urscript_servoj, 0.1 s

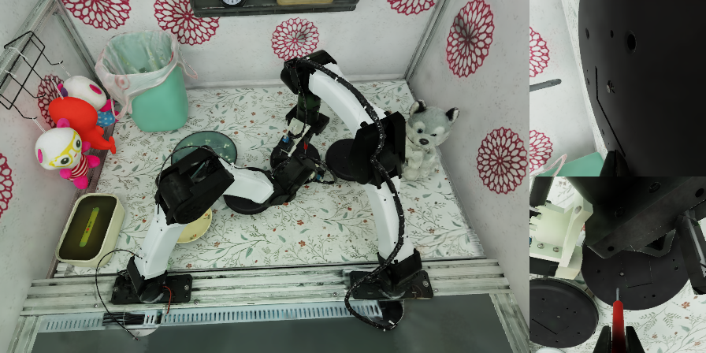R joints 27 130 130 -93 0 -115, 380 -109 139, -1 -2 -100, 61 79 -2, 9. L joints -57 125 70 13 -48 61, 375 -47 46, 89 -2 -45, -45 10 -89, 0. Camera -198 -1 832, 55 1 -84, -1 -100 -2
servoj([0.4699, 2.2727, 2.2649, -1.6263, -0.0079, -2.0090]) # right
rq_move(229) # right
servoj([-0.9984, 2.1829, 1.2186, 0.2191, -0.8319, 1.0619]) # left
rq_move(255) # left

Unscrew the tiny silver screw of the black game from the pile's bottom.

servoj([0.4726, 2.2558, 2.2607, -1.6259, -0.0148, -2.0149]) # right
rq_move(255) # right
servoj([-0.9986, 2.1831, 1.2144, 0.2043, -0.8278, 1.0603]) # left
